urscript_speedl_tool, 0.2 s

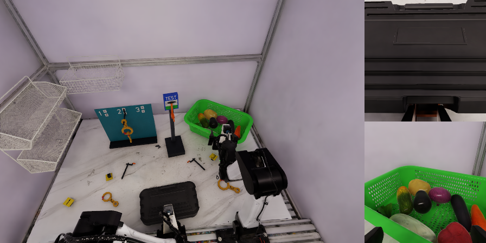R 195 681 575, 4 9 100, 100 2 -5, 92. L -55 776 192, -13 64 76, 99 1 16, 20. Camera 822, -1 72 70, 100 1 0

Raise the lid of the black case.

speedl(in_tool([0.000, 0.000, 0.000, 0.00, 0.00, 0.00]), a=5) # right
rq_move(0) # right
speedl(in_tool([0.000, 0.002, 0.000, 0.00, 0.00, 0.00]), a=5) # left
rq_move(200) # left
